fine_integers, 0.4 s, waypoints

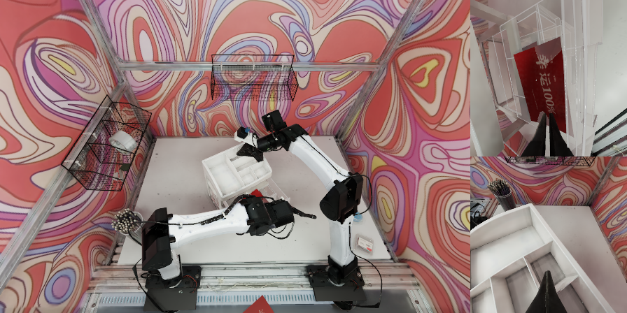R 392 52 267, 5 83 -55, 100 -3 4, 0. L 179 15 178, 54 4 -84, -77 -37 -52, 4. Camera -123 75 879, 63 -1 -77, -1 -100 0
39153,5193,26736,-16441,-16344,-9263,0,17878,1458,17832,-22555,15096,-6346,360

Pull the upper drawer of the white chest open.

38974,5080,23526,-16289,-16314,-9150,0,15529,-1047,19226,-22766,15087,-7087,492
